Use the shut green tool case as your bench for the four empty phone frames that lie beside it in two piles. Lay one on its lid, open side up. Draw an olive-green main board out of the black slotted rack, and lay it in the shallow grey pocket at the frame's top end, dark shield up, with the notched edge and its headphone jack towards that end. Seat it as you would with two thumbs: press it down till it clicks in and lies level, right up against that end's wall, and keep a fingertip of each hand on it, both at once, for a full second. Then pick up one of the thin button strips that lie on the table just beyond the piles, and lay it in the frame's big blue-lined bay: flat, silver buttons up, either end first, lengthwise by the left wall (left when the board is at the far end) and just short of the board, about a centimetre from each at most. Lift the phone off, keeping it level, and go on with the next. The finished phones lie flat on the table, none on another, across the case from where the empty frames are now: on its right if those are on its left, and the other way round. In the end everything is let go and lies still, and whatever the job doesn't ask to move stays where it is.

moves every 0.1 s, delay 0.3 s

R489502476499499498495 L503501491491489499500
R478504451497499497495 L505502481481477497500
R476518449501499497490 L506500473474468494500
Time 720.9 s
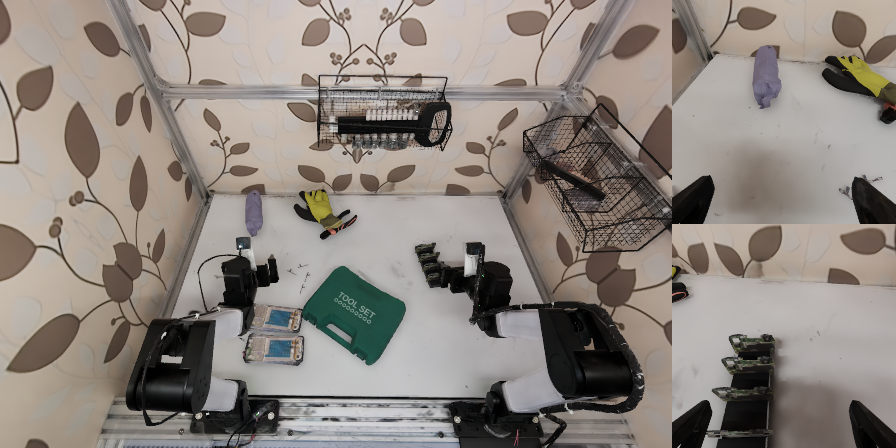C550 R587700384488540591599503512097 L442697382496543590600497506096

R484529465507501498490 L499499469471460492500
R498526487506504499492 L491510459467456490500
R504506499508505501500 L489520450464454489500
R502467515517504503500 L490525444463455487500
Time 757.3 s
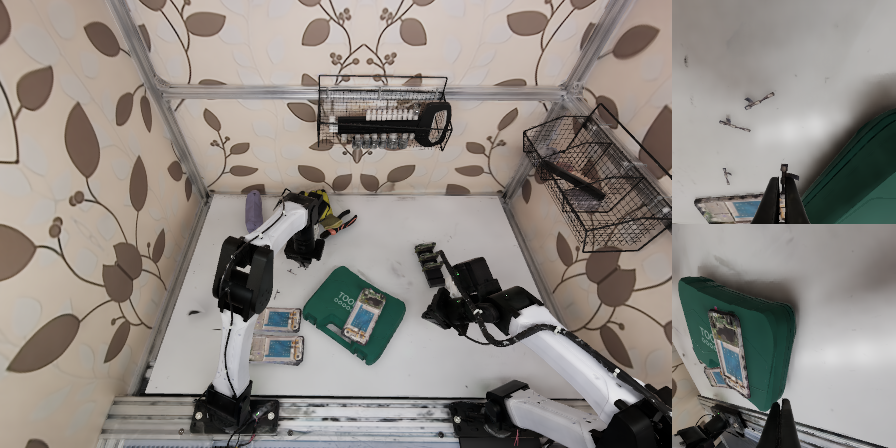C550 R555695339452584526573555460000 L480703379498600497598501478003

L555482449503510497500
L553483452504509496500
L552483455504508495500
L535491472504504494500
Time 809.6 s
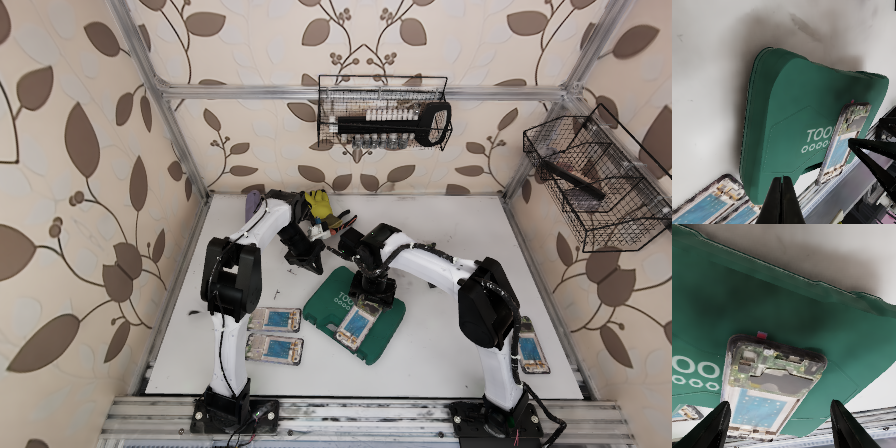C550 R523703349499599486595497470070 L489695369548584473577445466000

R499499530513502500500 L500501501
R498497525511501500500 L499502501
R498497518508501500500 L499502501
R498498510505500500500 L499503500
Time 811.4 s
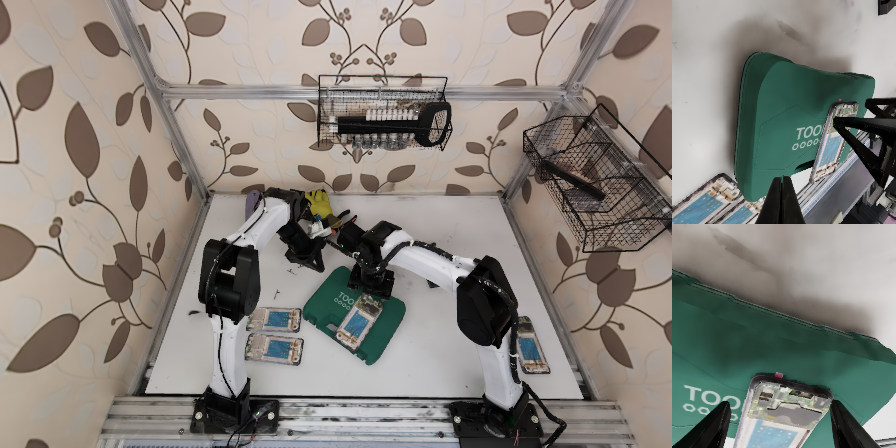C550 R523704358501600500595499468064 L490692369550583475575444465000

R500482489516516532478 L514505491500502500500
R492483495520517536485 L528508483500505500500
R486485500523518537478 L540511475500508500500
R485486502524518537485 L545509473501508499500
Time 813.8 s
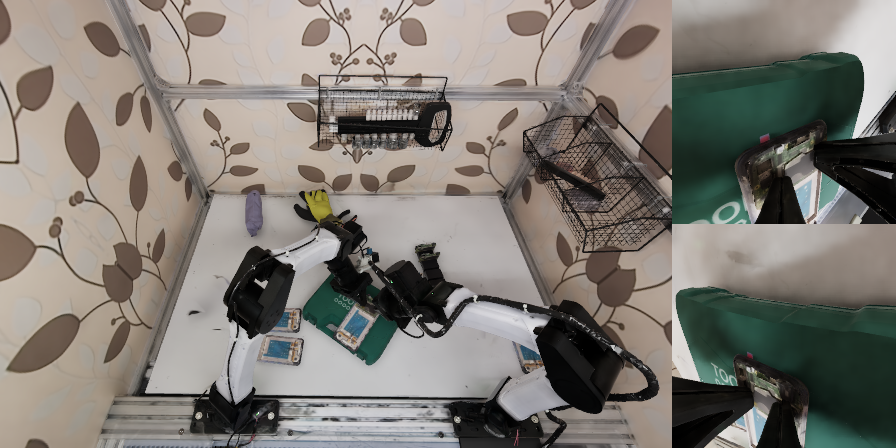C550 R527707350456584533567555450000 L518705350544583466565445448000

R501507493 L497508501
R502507493 L497508501
R503507492498499498500 L498507500
R503507492498499498500 L498507500
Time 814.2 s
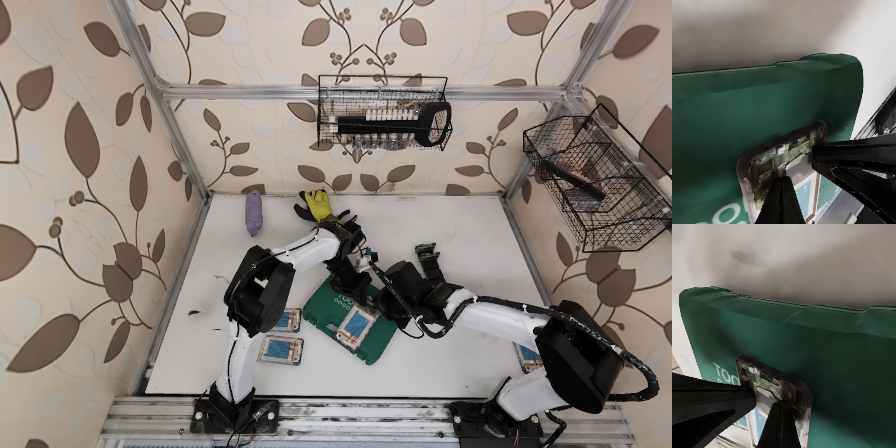C550 R527707351455582534566557450000 L518705350546582465565442451000

R503507493497499498500 L498507500
R503507493497499497500 L498507501
R503507492497499497500 L498507501
R503507492497499497500 L498507500
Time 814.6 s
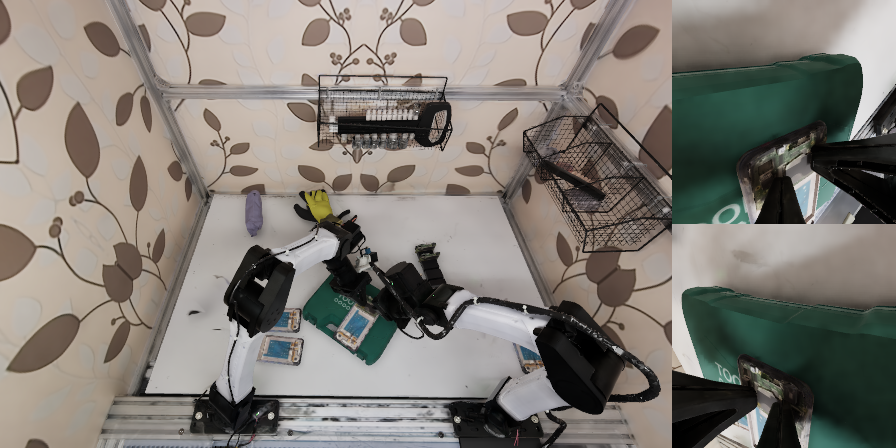C550 R526707351454582535565558451000 L518705350546581464565442451000

R503506493497499497500 L498507500
R504506494497499497500 L498507501
R504506494497499497500 L498507501
R504506494497499498500 L498507501
R504506495497499498500 L498507500
R504506495498500498500 L498507500
R504505495498500497500 L497507500
R504505495498500497500 L498507500
R504505495498500498500 L498507500
R504505495497500498500 L498507500
R504505495497500498500 L498507500
R504505495498500498500 L498507500
R504505495498500498500 L498507500
R504505496498500498500 L498507500
R504505496498500498500 L498507500
R504505495497500498500 L497507500
R504505495498500498500 L497507500
R504505495498500498500 L498507500
R504505496498500498500 L498507501
R504505495497500498500 L497507501
R504505495497500498500 L497507500
R504505496498500498500 L498507500
R504505496498500498500 L498507500501500503500
R504505496498500498500 L497507500501501503500
R504493496498500498500 L497494502501501503500
R504480496498500498500 L497481503501501503500
R510470492498500498500 L489472507503498505514
R514460491 L480464509505497506506
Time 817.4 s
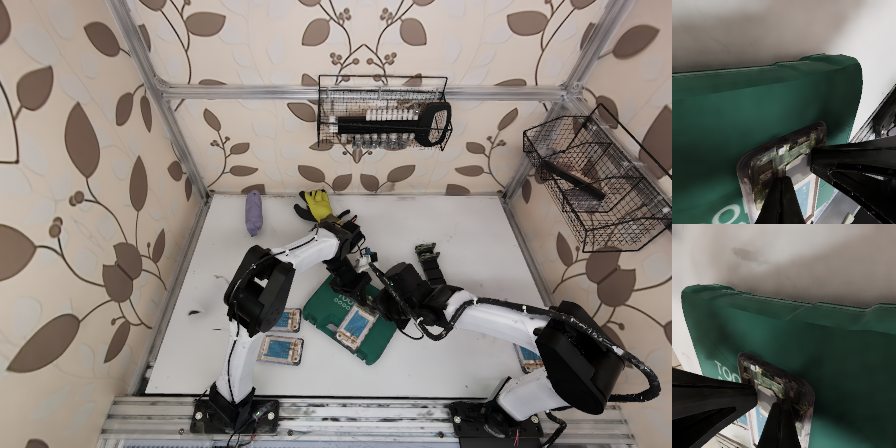C550 R526707350454582535566558451000 L518705350546581464565442452000

R528459484504501503500 L457467510507492509506
R536456483509501508500 L437470513510488512500
R544460477511501510500 L424471514513485514507
R549466476510501509500 L421474514514484516505
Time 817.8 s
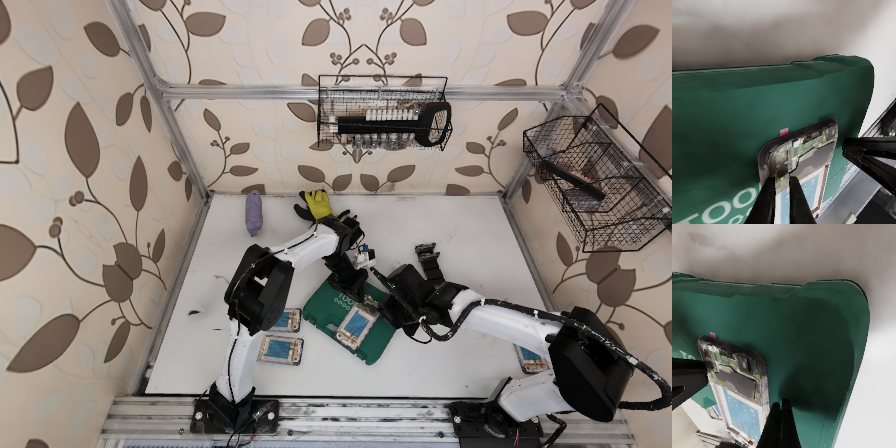C550 R533706342462589524572545447000 L514704353540585467570448452007

R528471491510500508500 L423478514513485518507
R508474505510500508500 L424482514512485519505
R492477516511499508500 L423483515511486520508
R488478521511500508500 L422483514511485521506
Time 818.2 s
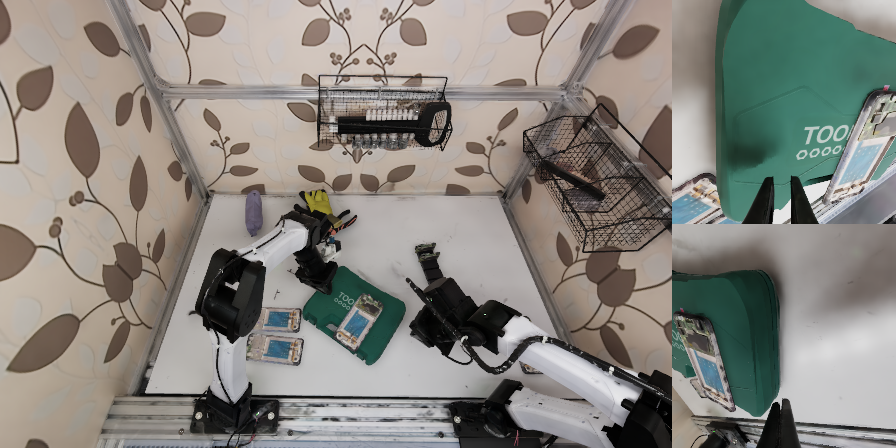C550 R550701329461589525571546446000 L490702358530594481585465461012

R488476523513501509500 L432493512510488518506
R487473525514502510500 L442503509508490516500
R487474524514502510500 L466518507507495510500
R487476523513501509500 L485528508507498505500
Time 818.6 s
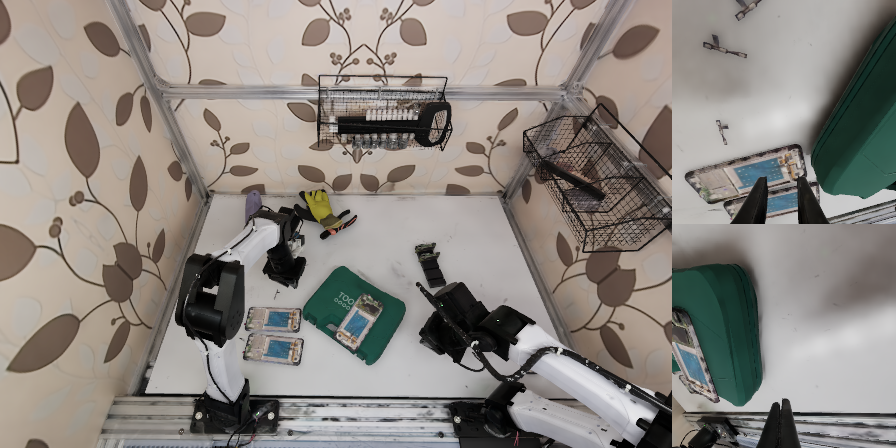C550 R553701325463590521572542446000 L466703363510599491596488476021

R488480519510501507500 L498519509507501501500
R490484516508501505500 L504506510506501499500
R493489511505500504500 L505492512507501498500
R496495506503500502500 L506487511507501498500
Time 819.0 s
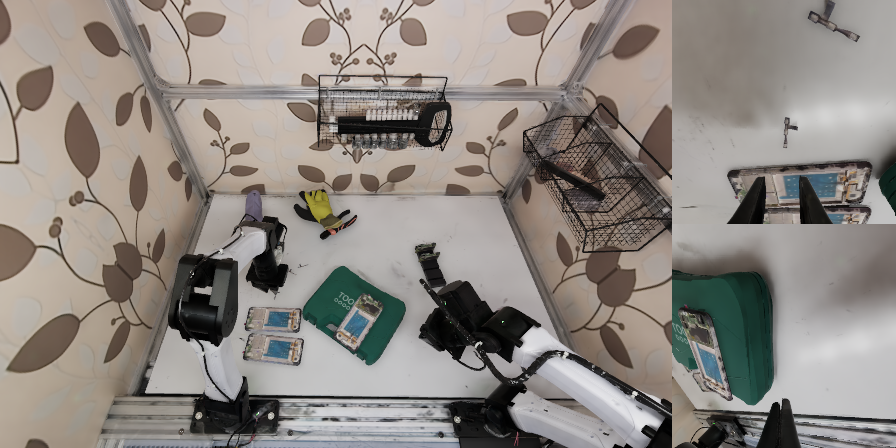C550 R552698328459587527570549448000 L453713362499600493599500483023

R498499502 L505487507505501498500
L505487505504501498500
R500502499 L505487504503501498500
R500502498 L504487503503501498500
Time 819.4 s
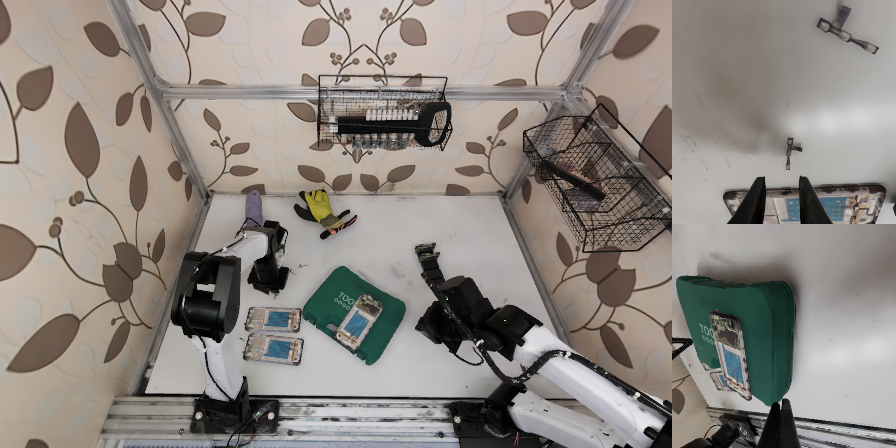C550 R550695332456584532567555451000 L453716364498600495599501483023

R501502498 L504488503503501498500
R501502498 L503491503
R501502499 L503495502
R501502499 L502499500
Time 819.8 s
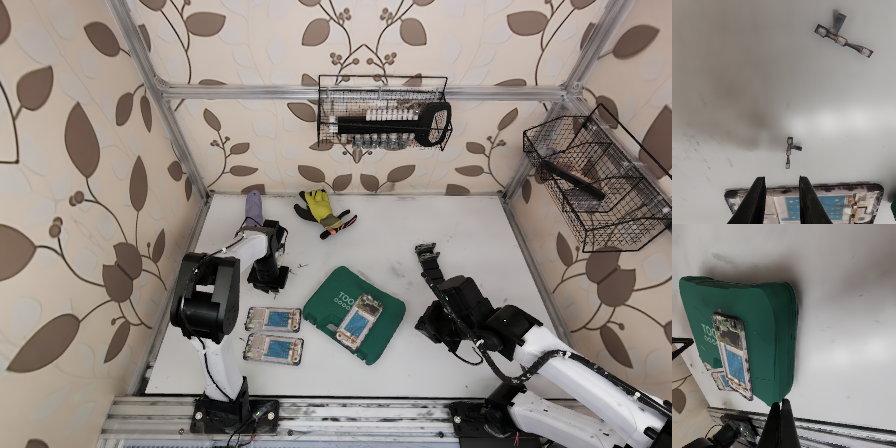C550 R550694332455583533567555451000 L453714365499600497599501483023

R501502499
R501502499
R501502499
R501502499
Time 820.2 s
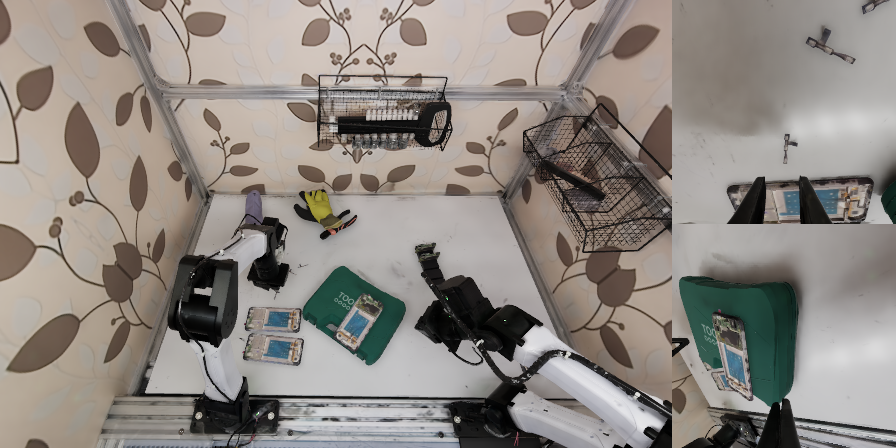C550 R550694332455583533567555451000 L454712365500600499599500483023

R501502499
R500501499 L500509500
R501501499 L500516499
L500521499
L500526496
L500526496
L500525496
